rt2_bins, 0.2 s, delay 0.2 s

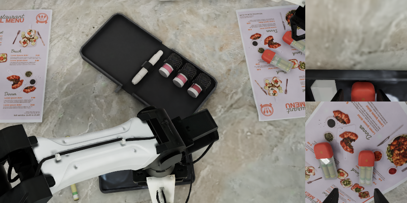R 472 -340 84, 1 6 -100, 79 -61 -3, 42. L 161 -21 27, -4 -1 -100, -9 100 -1, 40. Camera 3 -4 850, 36 0 -93, 0 -100 0

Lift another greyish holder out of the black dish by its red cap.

0 128 128 128 128 128 128 138 127 128 128 128 128 126 145
